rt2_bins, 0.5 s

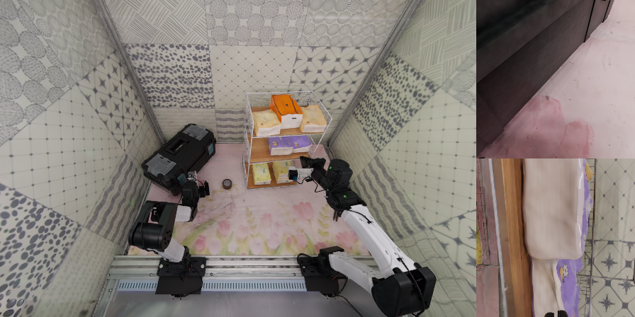R 361 -214 304, 92 32 -24, 24 3 97, 4. L 378 289 62, 88 6 -47, 9 -100 3, 93. Camera -119 76 892, 63 -1 -77, 0 -100 1

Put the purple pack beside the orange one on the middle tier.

0 176 134 130 128 134 141 243 128 128 128 128 128 128 0
